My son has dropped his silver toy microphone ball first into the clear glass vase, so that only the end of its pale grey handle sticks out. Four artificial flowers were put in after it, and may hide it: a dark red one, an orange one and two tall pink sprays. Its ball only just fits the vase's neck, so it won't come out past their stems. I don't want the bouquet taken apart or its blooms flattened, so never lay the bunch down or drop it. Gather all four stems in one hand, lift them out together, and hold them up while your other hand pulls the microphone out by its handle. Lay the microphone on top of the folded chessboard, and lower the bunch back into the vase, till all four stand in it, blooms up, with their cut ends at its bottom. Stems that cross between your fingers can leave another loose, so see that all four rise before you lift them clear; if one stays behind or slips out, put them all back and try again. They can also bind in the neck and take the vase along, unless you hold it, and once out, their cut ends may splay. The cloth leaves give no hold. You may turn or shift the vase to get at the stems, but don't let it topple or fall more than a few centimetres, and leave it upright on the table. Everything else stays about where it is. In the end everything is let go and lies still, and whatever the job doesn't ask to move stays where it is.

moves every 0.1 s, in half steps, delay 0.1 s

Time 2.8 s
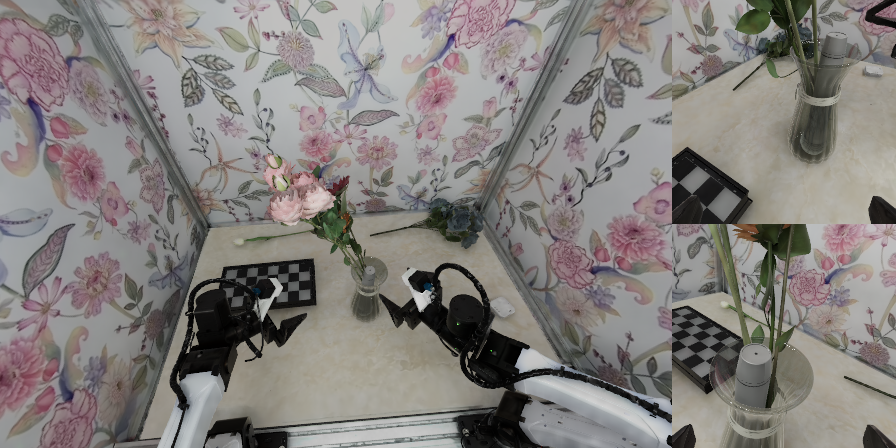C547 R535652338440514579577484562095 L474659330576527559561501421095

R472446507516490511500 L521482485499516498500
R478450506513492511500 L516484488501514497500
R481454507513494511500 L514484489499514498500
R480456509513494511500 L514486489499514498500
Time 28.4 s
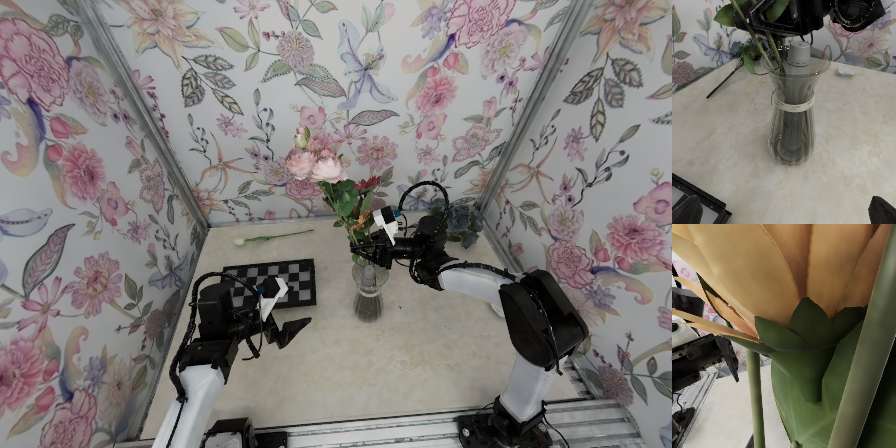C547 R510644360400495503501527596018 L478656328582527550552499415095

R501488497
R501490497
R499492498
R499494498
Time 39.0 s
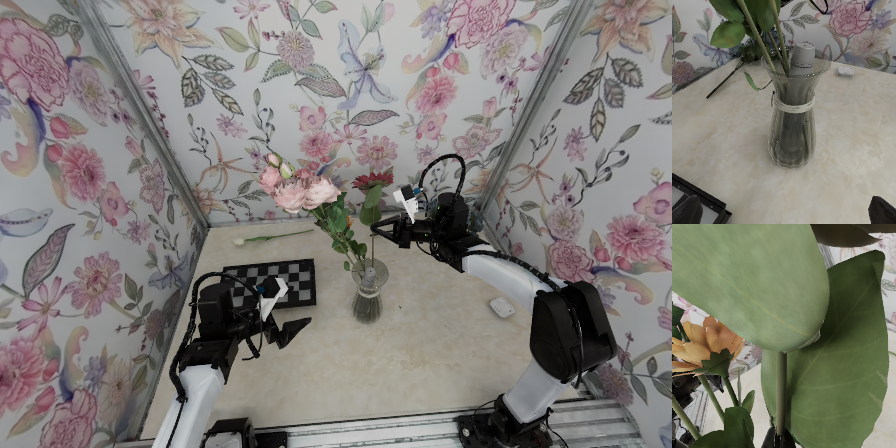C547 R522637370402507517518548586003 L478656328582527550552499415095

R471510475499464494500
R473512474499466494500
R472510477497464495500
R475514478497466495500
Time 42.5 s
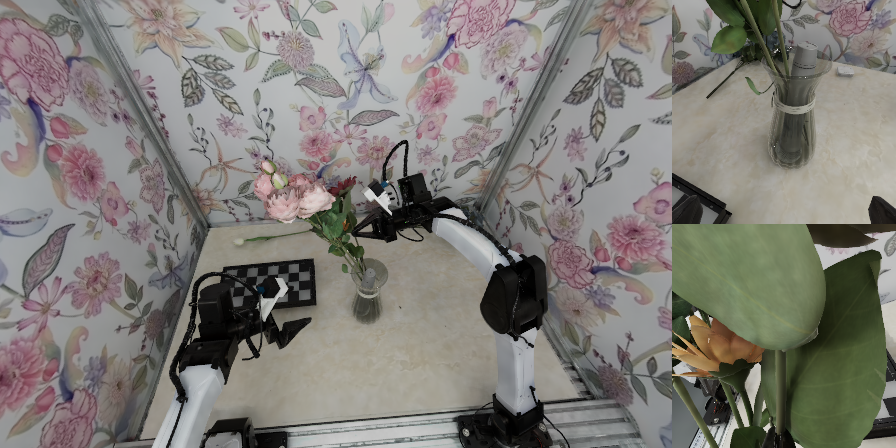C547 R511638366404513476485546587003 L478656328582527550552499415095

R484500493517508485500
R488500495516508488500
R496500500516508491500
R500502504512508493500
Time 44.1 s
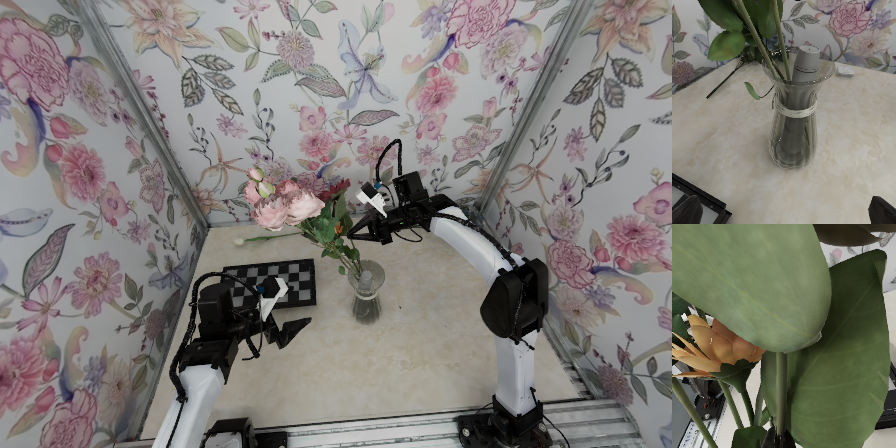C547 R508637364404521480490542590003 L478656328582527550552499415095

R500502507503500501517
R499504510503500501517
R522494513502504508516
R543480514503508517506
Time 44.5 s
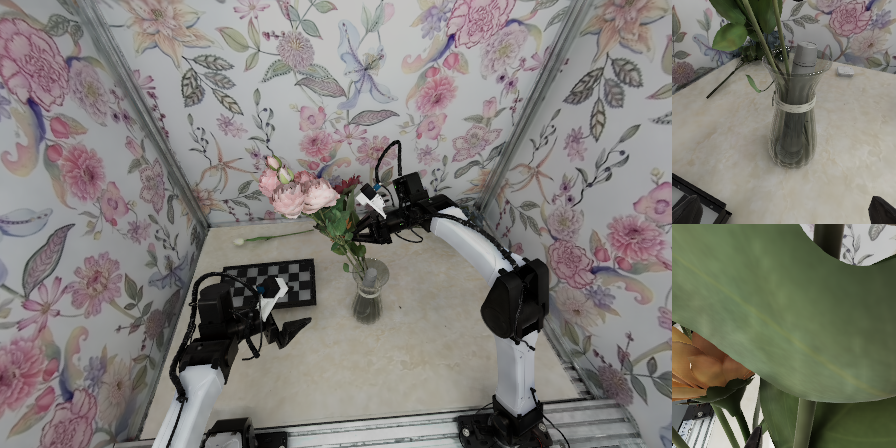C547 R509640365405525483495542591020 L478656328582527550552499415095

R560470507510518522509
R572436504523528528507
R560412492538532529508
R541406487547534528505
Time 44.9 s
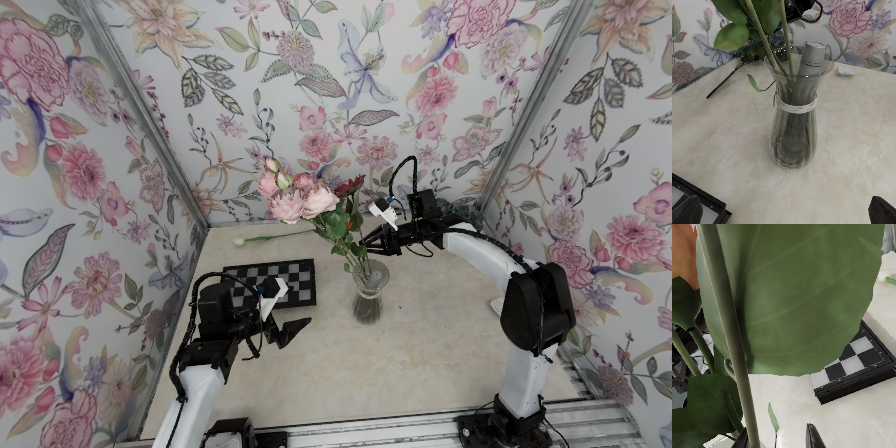C547 R518649364403525494507548588031 L478656328582527550552499415095

R530418487548536523507
R529434490544540520505
R526436489542542517506
R523436489542542517500
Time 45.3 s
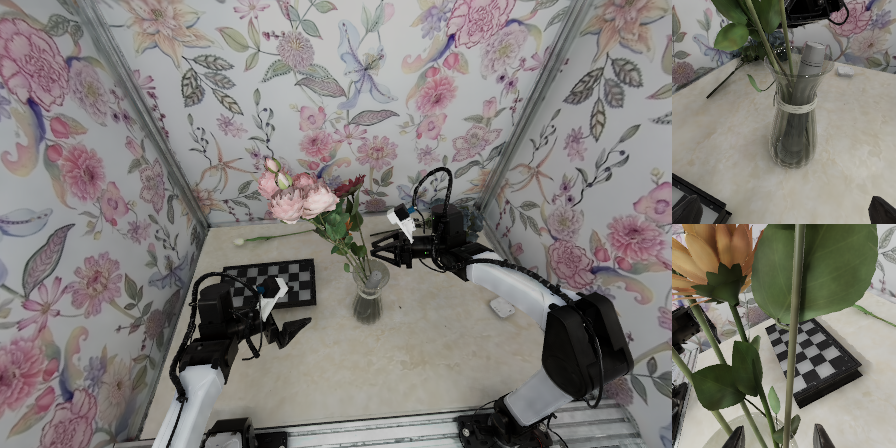C547 R525648360404521518525535590040 L478656328582527550552499415095

R512430481544542511506
R507430477543542510500
R505430476541542506506
R505434476540544504500
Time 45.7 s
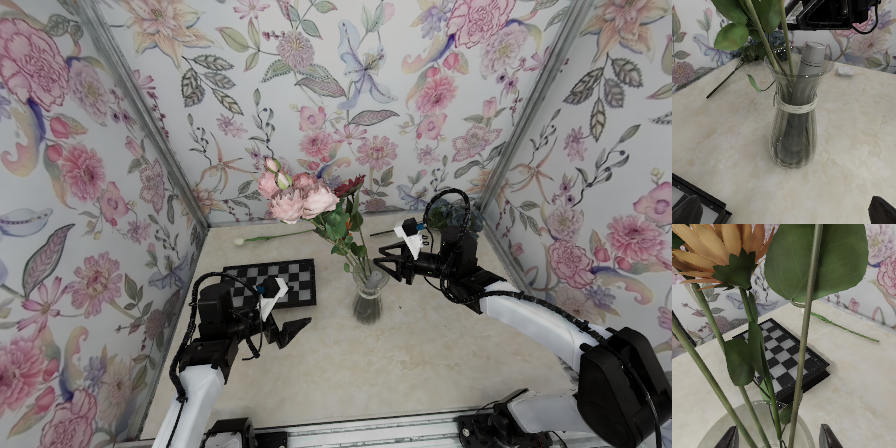C547 R526648354411519541545523587046 L478656328582527550552499415095

R506438478539546503505
R506442478538548501500
R509442481538550501505
R511440484536550502500
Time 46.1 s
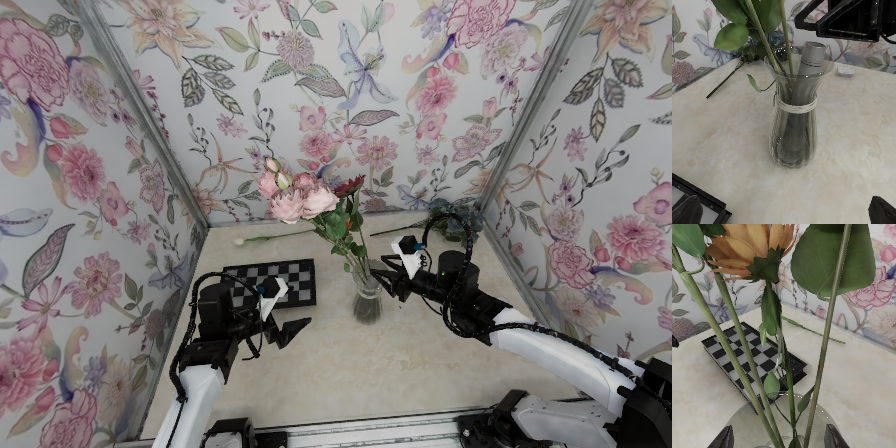C547 R525647347422519560562508578052 L478656328582527550552499415095

R509440488535552500505
R504438491533552501500
R494438494531554501505
R488442500528554500500
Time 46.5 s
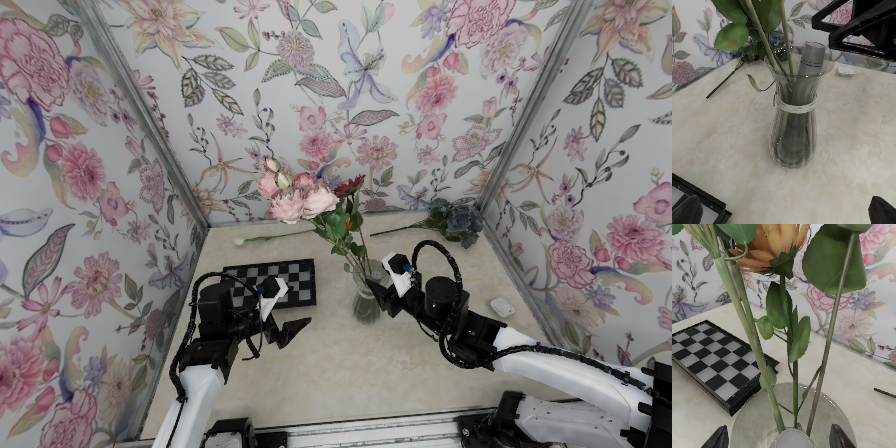C547 R523647341438517577577492563058 L478656328582527550552499415095

R481444507524556497505
R476434507526554501500
R475424505525554504505
R477428504523550507500
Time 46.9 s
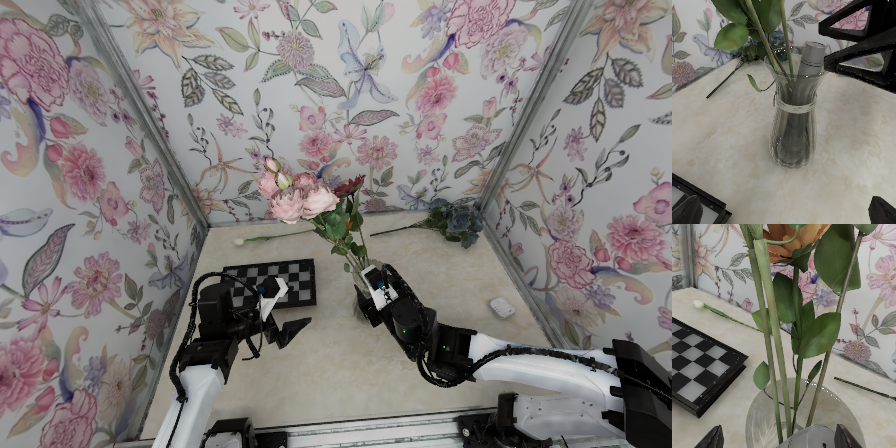C547 R518649339461516590587475543064 L478656328582527550552499415095

R485434506519540512500
R489440504515534514500
R488444503514528515500
R478446499514522515500
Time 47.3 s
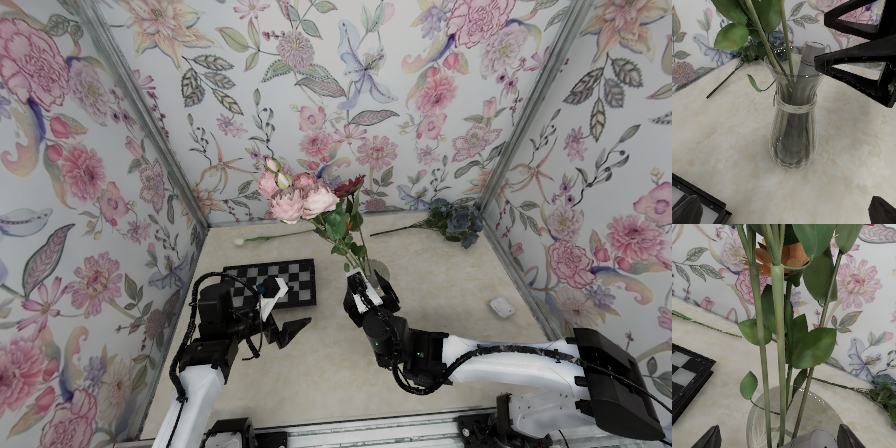C547 R515647338481511598591465522066 L478656328582527550552499415095

R476452498511518514500
R479456501510514517500
R477456500508512518505
R476458498507512517505
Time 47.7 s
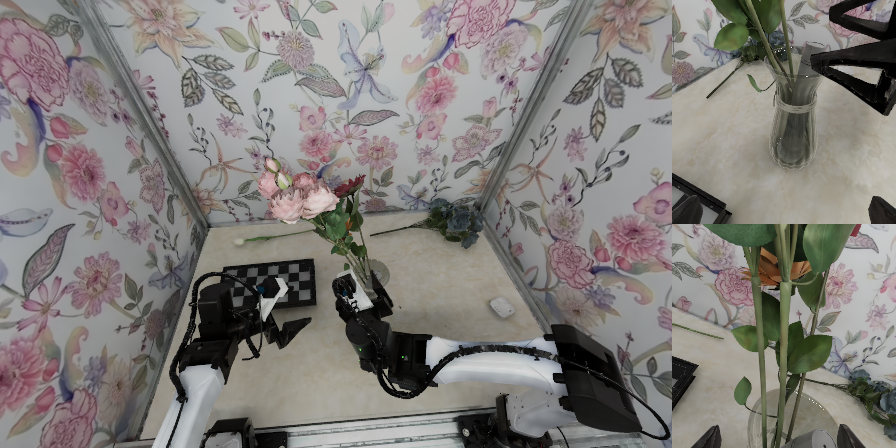C547 R513646337492507599591460511067 L478656328582527550552499415095

R473460497507512517500
R477464500506506518500
R483468503505502516500
R486470504504498519500
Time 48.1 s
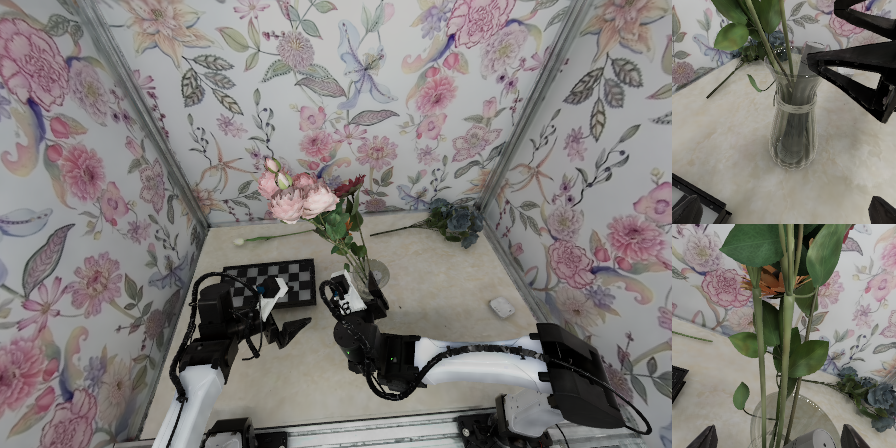C547 R512645337498505600591459503070 L478656328582527550552499415095

R483468503504496519500
R481470504502496520500
R480470505502494520500
R481472504502494520500
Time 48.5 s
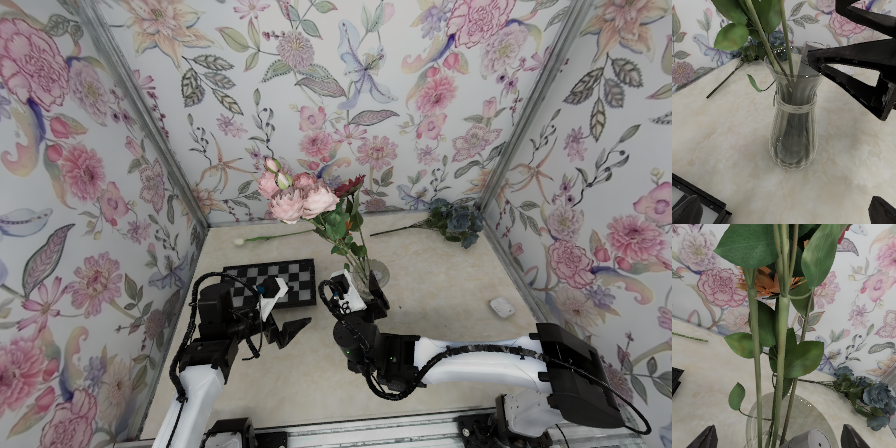C547 R512644337500504600591459502070 L478656328582527550552499415095

R485484502502494515500
R489492502501496509500
R494496501
R497498502
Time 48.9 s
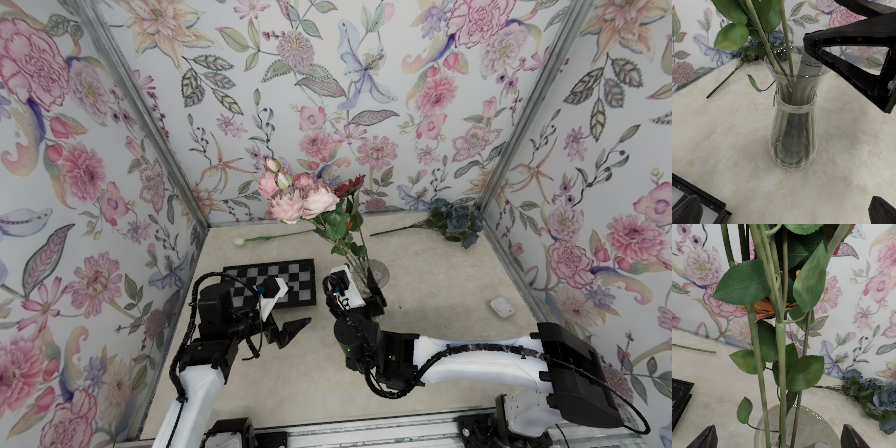C547 R510641337498503600594465503070 L478656328582527550552499415095

hold
hold
hold
hold
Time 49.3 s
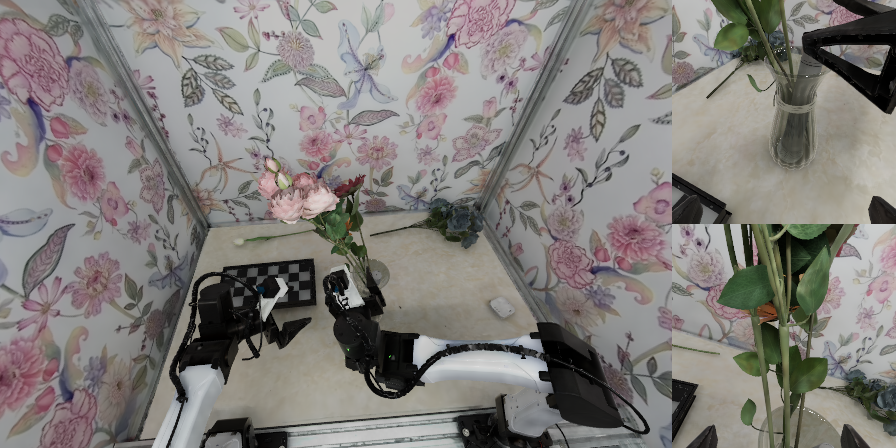C547 R510641337497503600594466504070 L478656328582527550552499415095

R498504517509502499500
R498506536516504500500
R499512557525506499493
R503512572530508499493
R505500571526504501495
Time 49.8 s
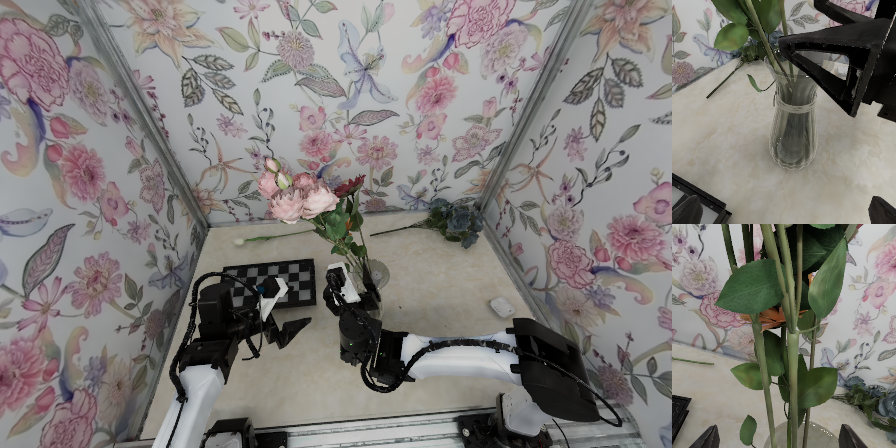C547 R508643343500496600594467499066 L478656328582527550552499415095

R508486565522500501500
R510476557515498503500
R506478554511496503500
R499486538504496500500
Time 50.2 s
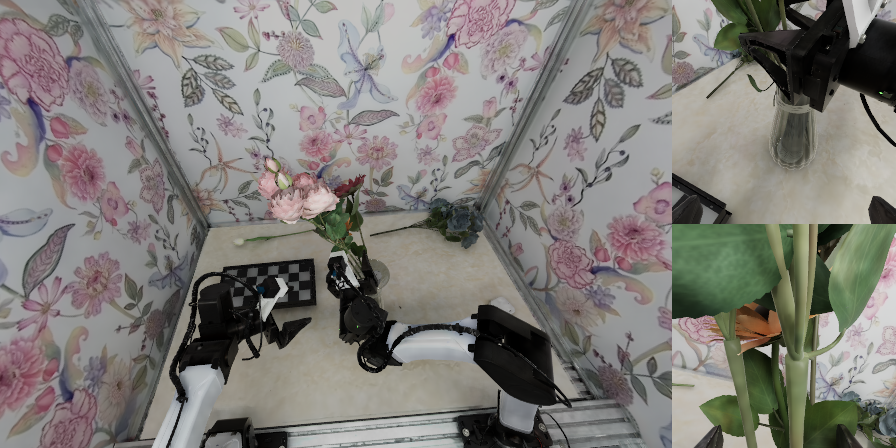C547 R510644355503488599594468493064 L478656328582527550552499415095

R496496528
R494502525500496496500
R495508519500496496480
R499510514499498494480
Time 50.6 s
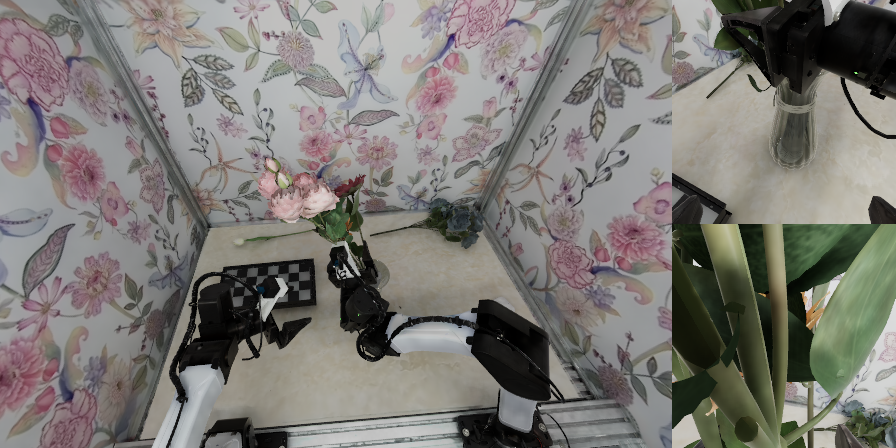C547 R510641359503485599595470493059 L478656328582527550552499415095

R502510508499498494471
R505508504499498494481
R512510505499504494487
R517510506497510495495
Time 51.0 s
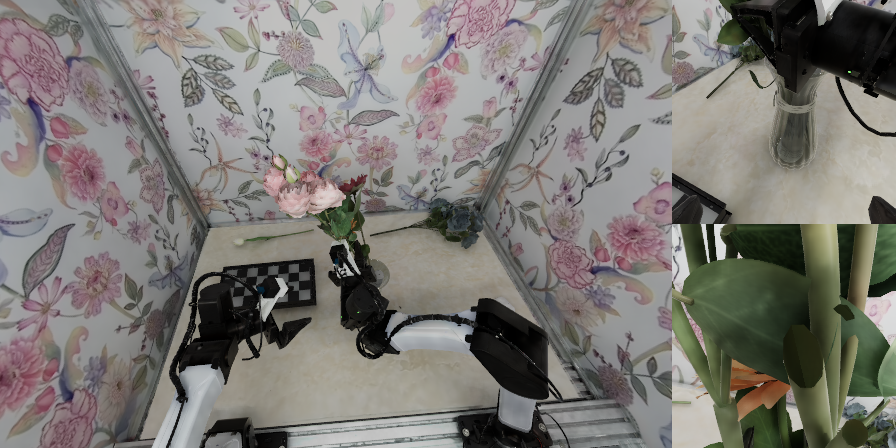C547 R510641360502485599595470494026 L478656327582527550552499415095

R523510507498516497493
R528510509499522498495
R531510509499526498493
R532512507500526500494
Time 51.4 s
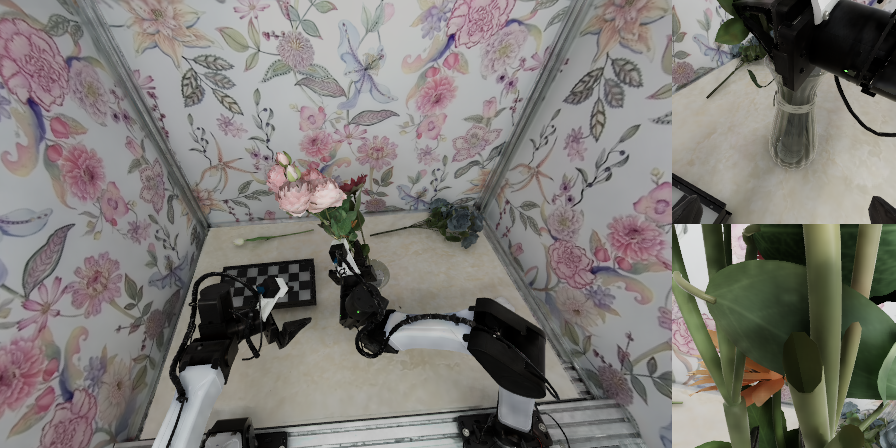C547 R511641360506484599594468490021 L478656327582527550552499415095

R534512506498526501493
R533514504498524501494
R528516504497518499495
R523516503496514498495
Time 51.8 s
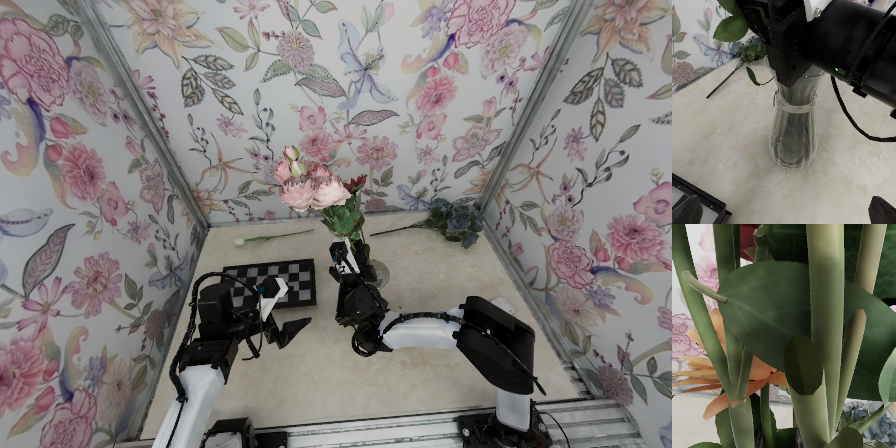C547 R513640361514483598593469481018 L478656327582527550552499415095

R518516503496510498505
R514518504495508496500
R512518505495508496500
R512518505495508496500
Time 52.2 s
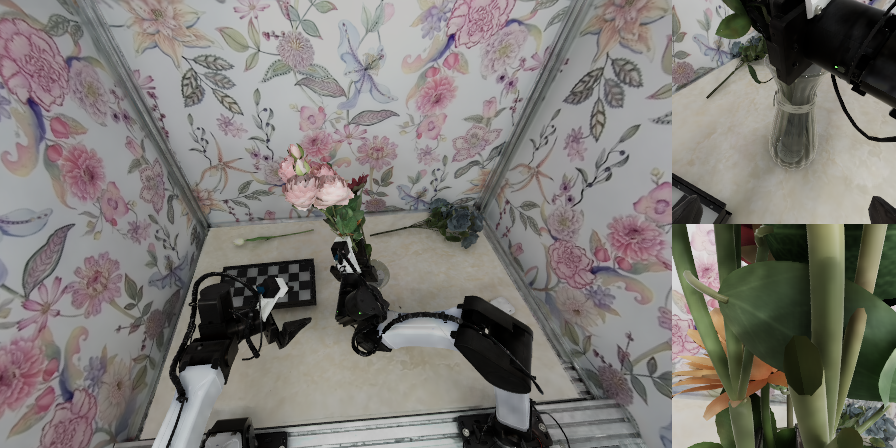C547 R514640361516483597593470479018 L478656327582527550552499415095

R511518503495506496500
R509518504495506496500
R506518503494504494500
R505518504494504494500
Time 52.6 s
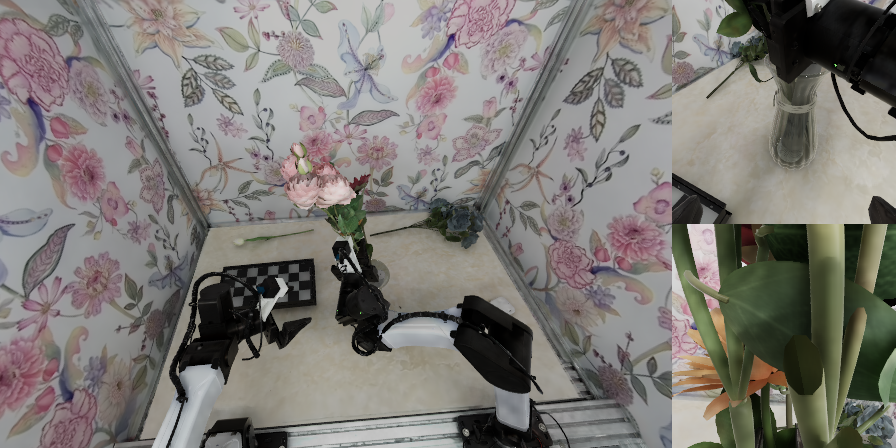C547 R515640361518483597593471478018 L478656327582527550552499415095

R504518502494504494500
R504518502494504494500
R504516502494504494514
R504512502494504494508
R497510502492494495500
R486496496497478502500
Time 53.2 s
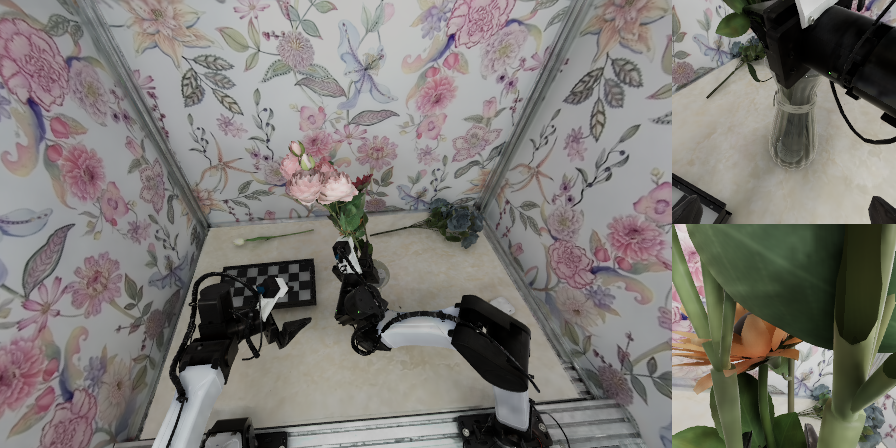C547 R516643362522486597591467475027 L478656327582527550552499415095

R478484494497464506500
R473476490494454510500
R469478491492448510500
R463482489490444511500
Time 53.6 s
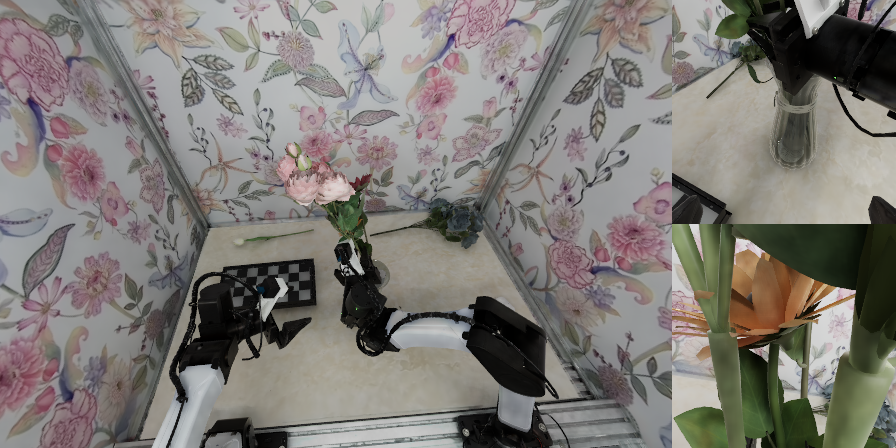C547 R516646362512491599593466486026 L478656327582527550552499415095

R465480488493454511500
R461480486493454511500
R460480484493450511500
R464478482494456510500
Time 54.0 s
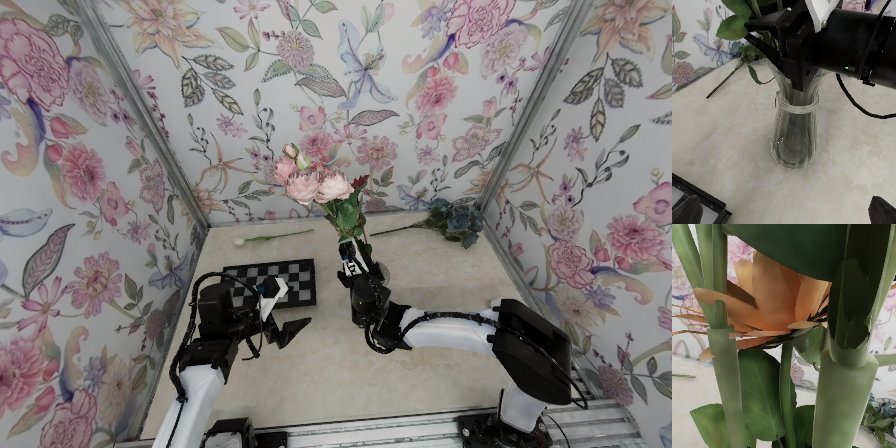C547 R514647362495497600595468503026 L478656327582527550552499415095

R466478481494456510500
R466478481495458512500
R470476481497464511482
R474476480499472510482
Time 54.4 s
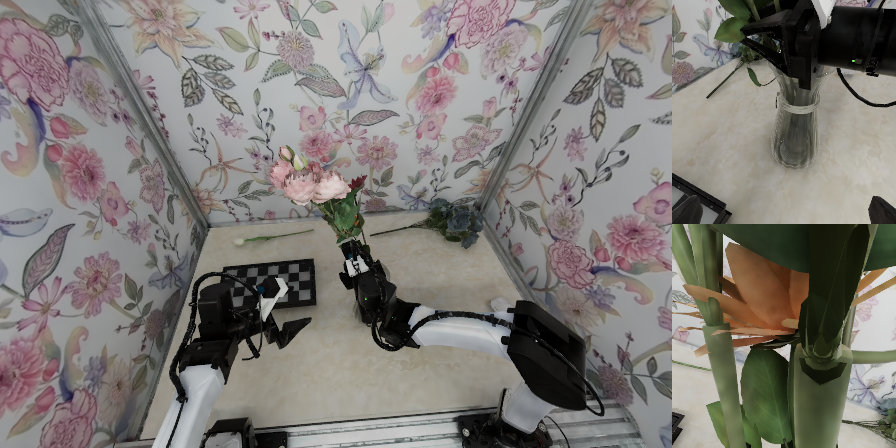C547 R512647362483501598594470517023 L478656327582527550552499415095

R472476480500476512488
R471480478500476512493
R471480478500478512494
R471480478500478512495
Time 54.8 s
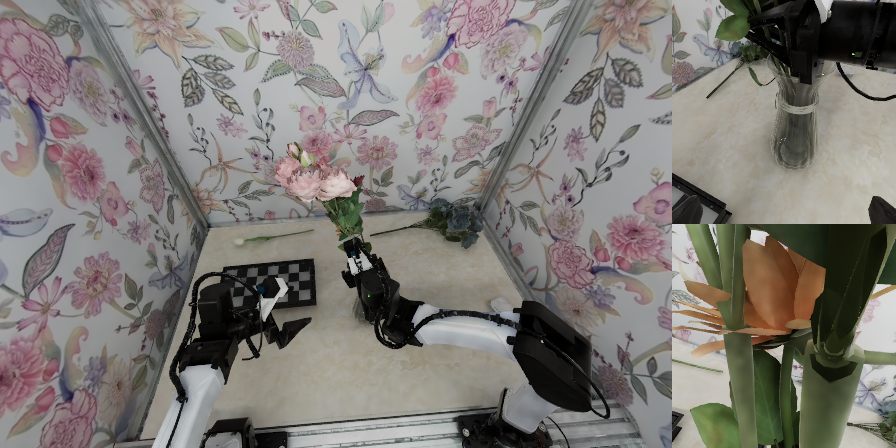C547 R513647363481502598593470518014 L478656327582527550552499415095

R472480480502480511490
R475480482502482511490
R480484486501486506500
R488488491501492502500
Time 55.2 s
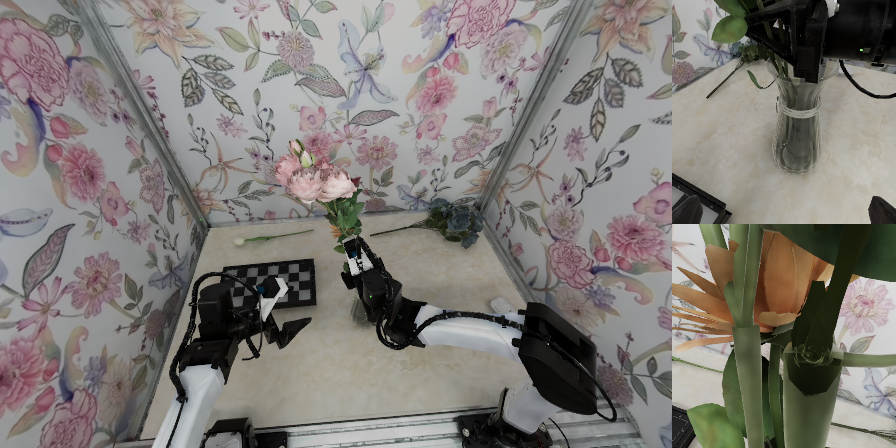C547 R510646361474502597593474525010 L478656327582527550552499415095

R495490496
R501490497
R503492501503502501508
R503492501
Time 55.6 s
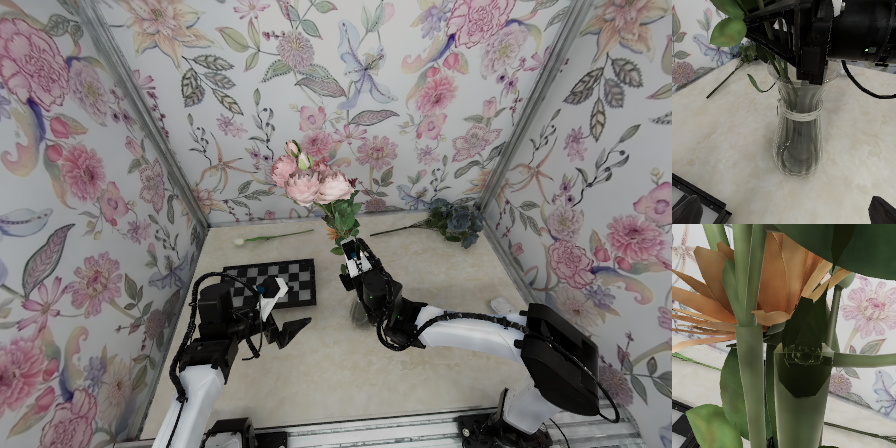C547 R509645360471502596592474529008 L478656327582527550552499415095

R505492501
R505492501
R505492501
R505492501
R505492501
R504492502
R504492502
R504492502
R504494502
R504494502
R503494501
R504494502
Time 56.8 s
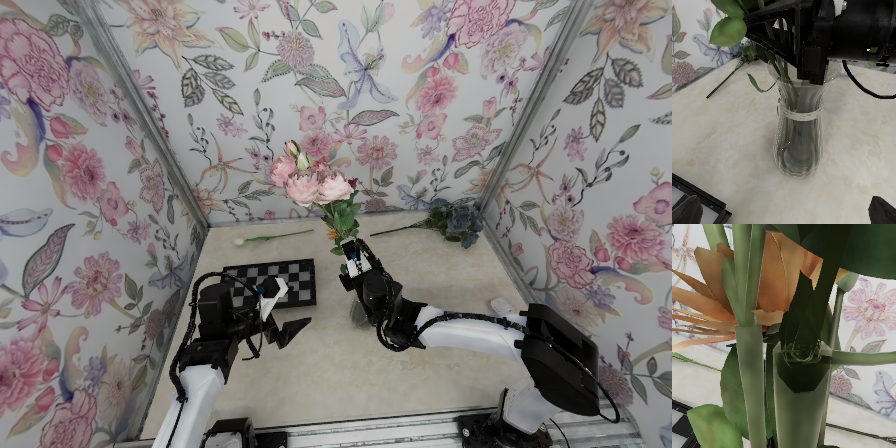C547 R508645360471501596592474529009 L478656327582527550552499415095

R504496502
R504496502
R504498502
hold
R504496500502506499514
R508496498503512498500
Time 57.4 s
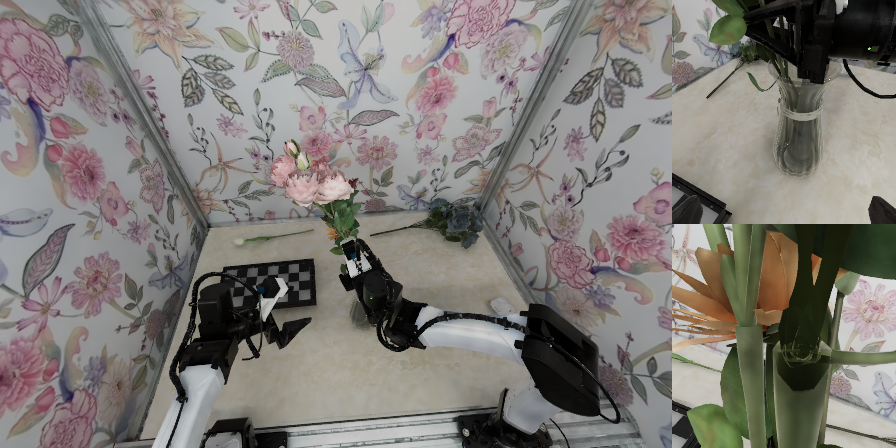C547 R509645360471501596592474528012 L478656327582527550552499415095

R514496496508524498500
R517498493510534497492
R523500496511542496506
R528508504509546492509
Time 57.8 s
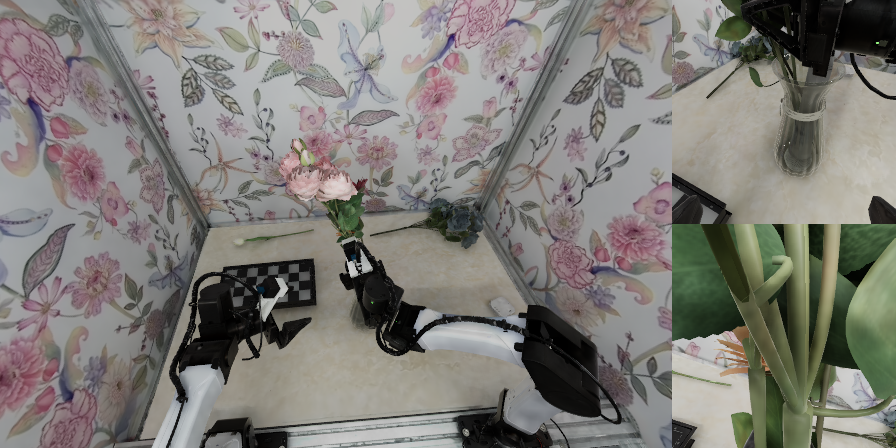C547 R511641358482495598595473517020 L478656327582527550552499415095

R521512508506534494508
R518512510503528494509
R514512512501524495509
R503516517500516496505
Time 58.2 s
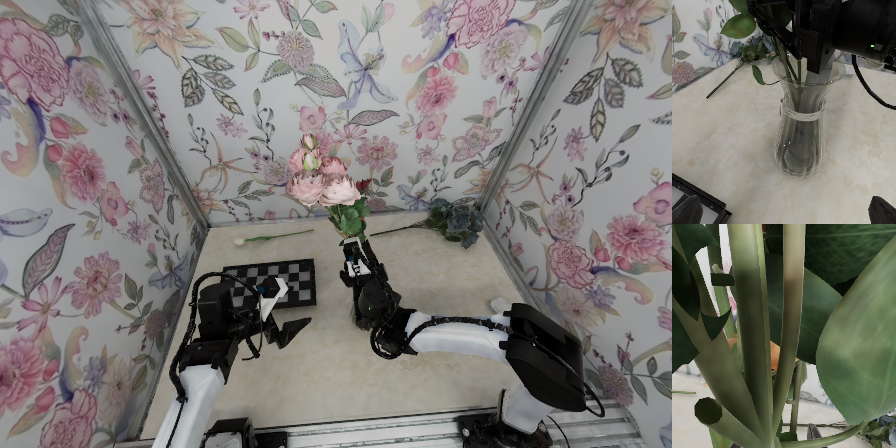C547 R516640359499490599596472499034 L478656327582527550552499415095

R497520523499510494500
R492522521497504495500
R490524522496502493500
R489526525496500493500
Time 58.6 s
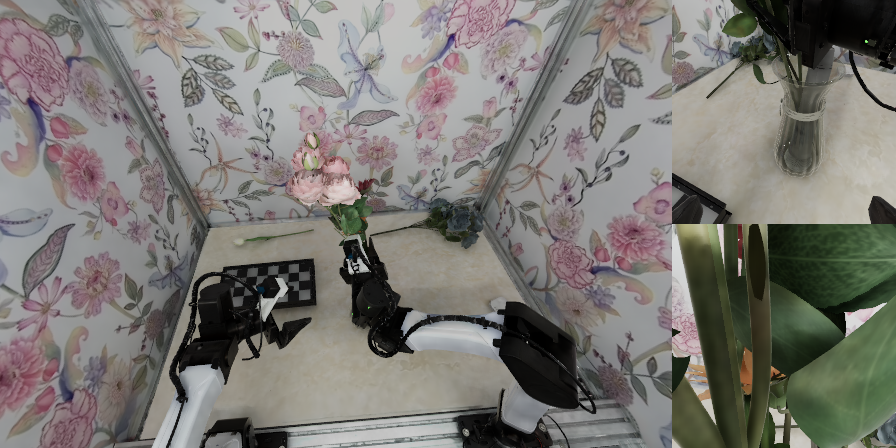C547 R517638359503488599596472493036 L478656327582527550552499415095

R489528525496500493500
R486530524496500493500
R484530521493498492500
R485530518493498492500
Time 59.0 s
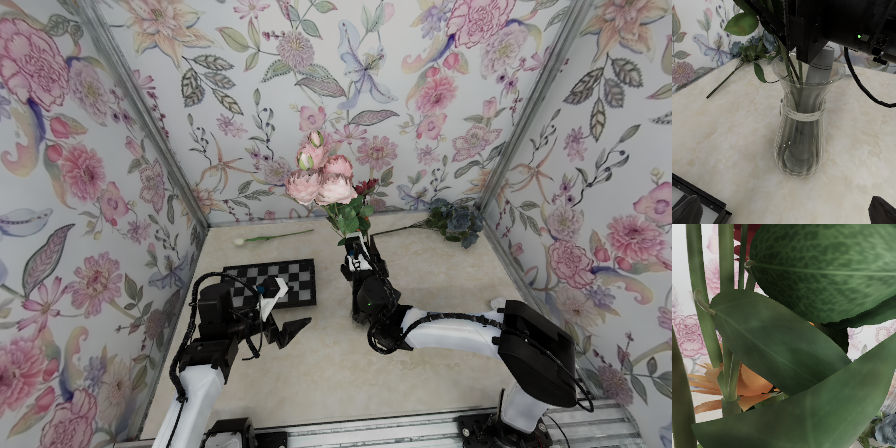C547 R517638361505488599596473492036 L478656327582527550552499415095

R484532516493498492500
R483532515493498492500
R483532515493498492500
R483532515493498492500
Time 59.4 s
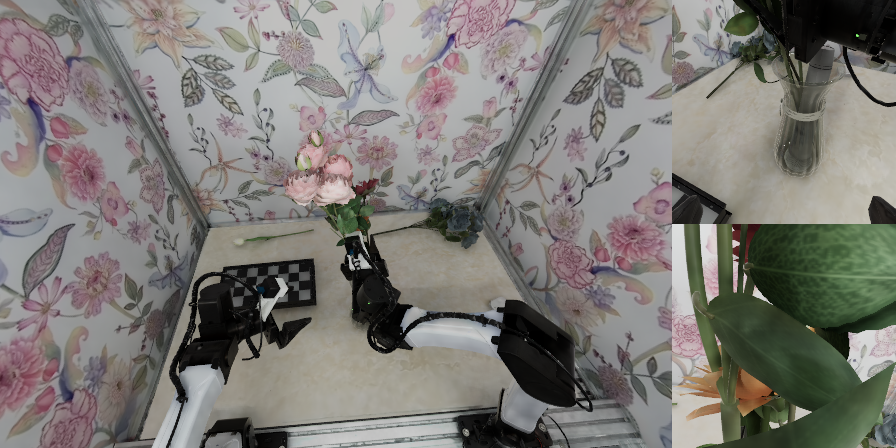C547 R517638361505488599596473492036 L478656327582527550552499415095

R487530513495498491500
R491526508496498493500
R495514503
R498506501
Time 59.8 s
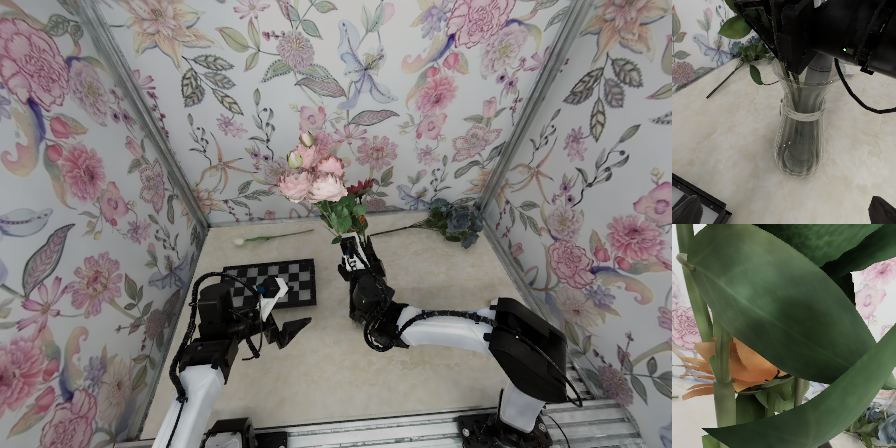C547 R516641363504490599595470493036 L478656327582527550552499415095

hold
hold
hold
R496502500500498500490
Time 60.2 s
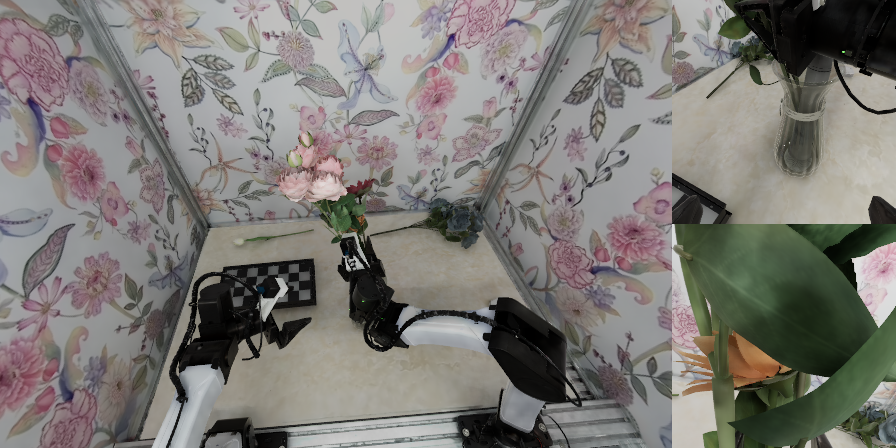C547 R516641363504490599595469493036 L478656327582527550552499415095

R492502502500500500490
R490500503500500500484
R489500504501500502489
R489500502499500503486
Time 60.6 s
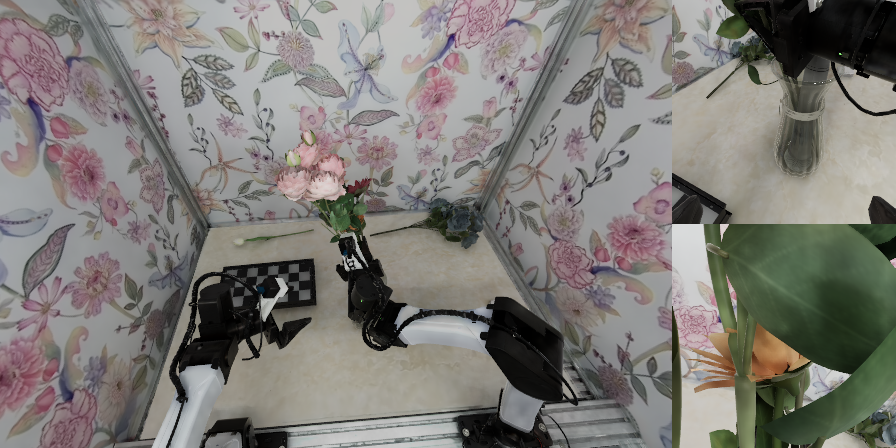C547 R514642364503490599595470494022 L478656327582527550552499415095

R491500501499500503491
R495502499500502500485
R498502497498502497489
R500504496499502494495
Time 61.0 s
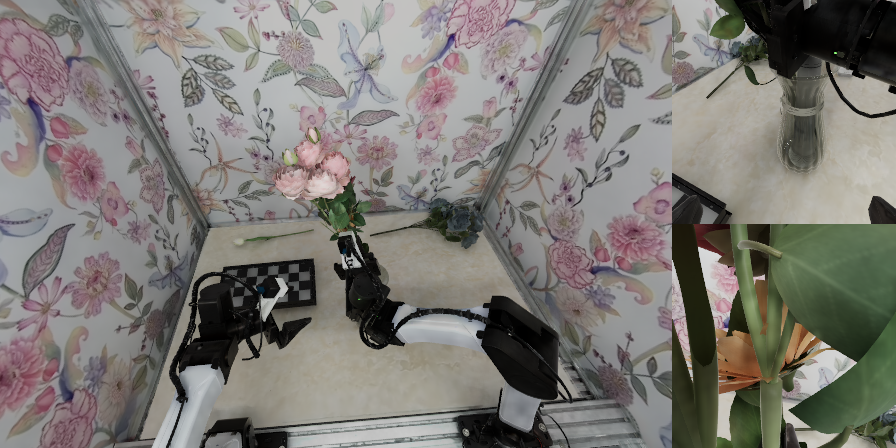C547 R513641364502489599596474495006 L478656327582527550552499415095

R501504497499502494500
R501504497
R501504497
R501504497
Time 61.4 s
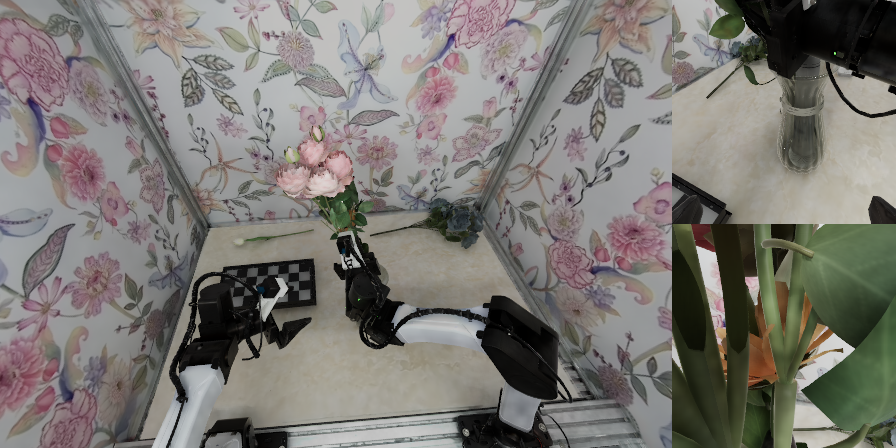C547 R513641364502489599596472495004 L478656327582527550552499415095

R503504498
R503504498
R502504499
R502504499
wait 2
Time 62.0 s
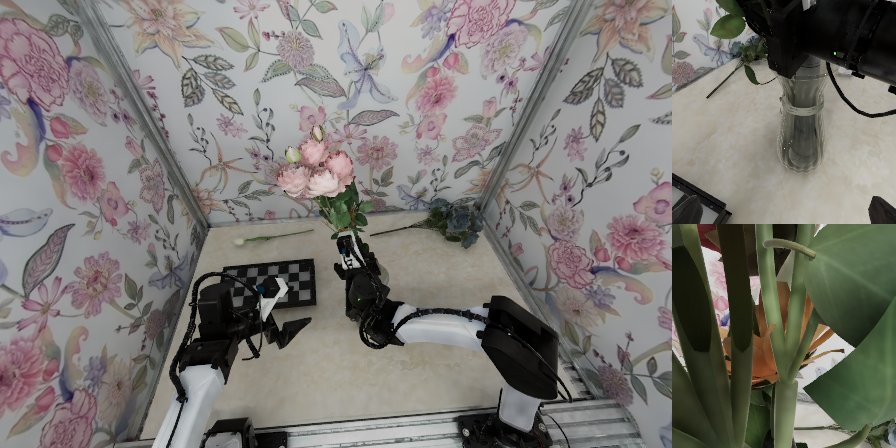C547 R513641364503490599596471494004 L478656327582527550552499415095

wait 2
R498486501500500500498
R497468502501500502498
R494448506502500503498
R492428507504500507498
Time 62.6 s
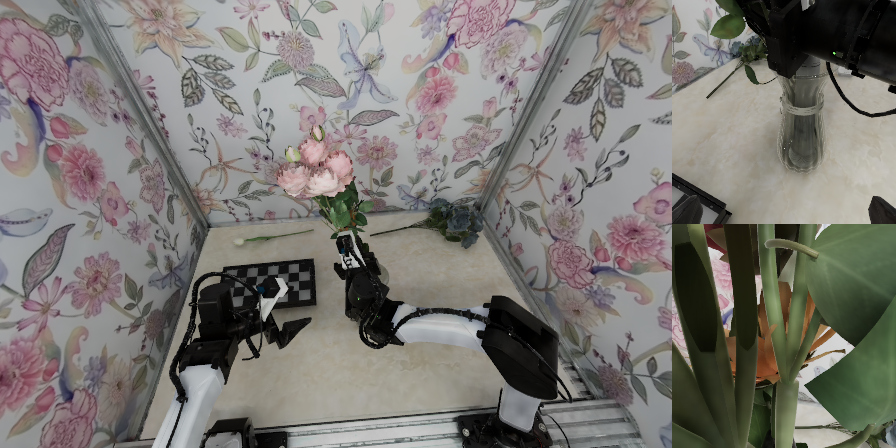C547 R513641364504490599595470494004 L478656327582527550552499415095

R491410505507500512498
R493402504509498516498
R497410502509496516498
R498420501510494517498
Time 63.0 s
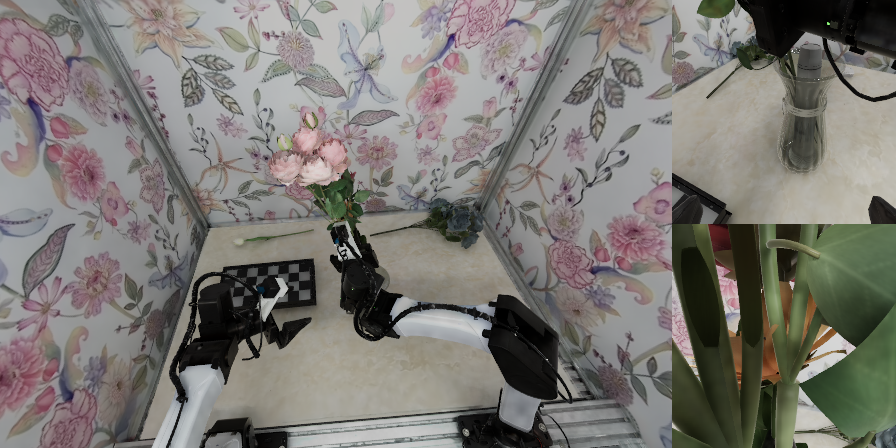C547 R512635366506491599594467491003 L478656327582527550552499415095

R501432497510494517498
R500436496511494519498
R501436495511494519498
R501438495511494519498
